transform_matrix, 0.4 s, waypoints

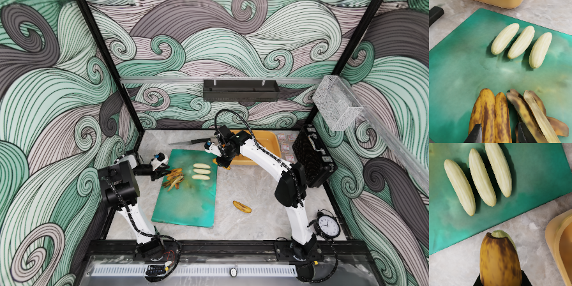R 369 27 150, 19 28 -94, 89 -46 5, 25. L 367 309 83, 33 -78 -53, -92 -39 1, 30. Camera -134 62 892, 65 0 -76, 0 -100 0
right matrix: 0.422 0.886 0.194 0.369 0.842 -0.462 0.278 0.027 0.336 0.046 -0.941 0.150; gripper: 0.025
left matrix: 0.217 -0.919 0.330 0.367 -0.489 -0.395 -0.778 0.309 0.845 0.008 -0.535 0.083; gripper: 0.030

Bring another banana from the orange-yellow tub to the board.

right matrix: 0.043 0.996 -0.074 0.251 0.916 -0.010 0.401 0.145 0.398 -0.085 -0.913 0.151; gripper: 0.023
left matrix: 0.216 -0.919 0.330 0.367 -0.489 -0.395 -0.778 0.309 0.845 0.007 -0.535 0.082; gripper: 0.031
